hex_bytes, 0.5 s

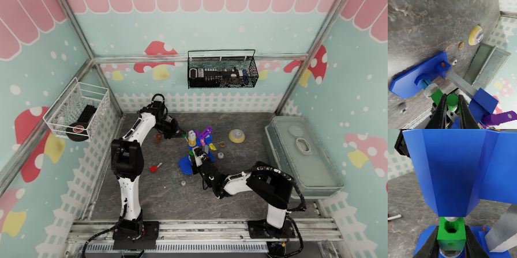R 2 768 443, -45 21 87, 88 -4 47, 30. L -60 719 544, 76 64 4, 60 -73 33, 13. Camera 883, 0 78 63, 100 0 0

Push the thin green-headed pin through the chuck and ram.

8048037FC8117F4804D047FC7F78107F97F6804FEB
